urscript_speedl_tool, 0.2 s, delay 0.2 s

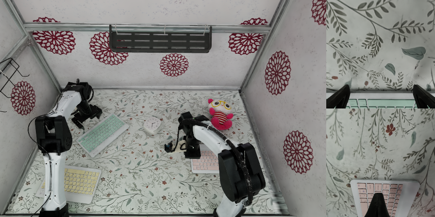R 128 818 394, 1 100 -1, -1 1 100, 0. L -387 855 600, -3 100 2, 66 1 75, 93. Camera 881, 1 77 63, 100 -1 0

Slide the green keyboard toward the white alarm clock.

speedl(in_tool([0.000, 0.002, 0.000, 0.00, 0.00, 0.00]), a=5) # right
rq_move(255) # right
speedl(in_tool([-0.012, -0.002, 0.049, -0.01, -0.01, 0.00]), a=5) # left
rq_move(1) # left
